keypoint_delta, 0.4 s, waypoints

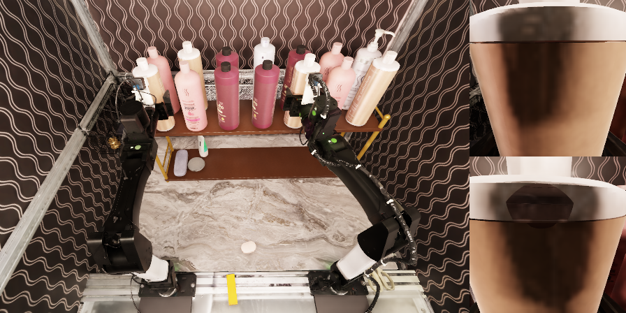R 218 425 621, -3 -8 100, 100 -2 3, 92. L -277 424 608, -6 -7 100, 100 -1 6, 88. Camera 907, -1 78 63, 100 2 0

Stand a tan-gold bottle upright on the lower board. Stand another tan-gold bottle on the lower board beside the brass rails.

R499501501495499499504501501 L501503504504498500495499500
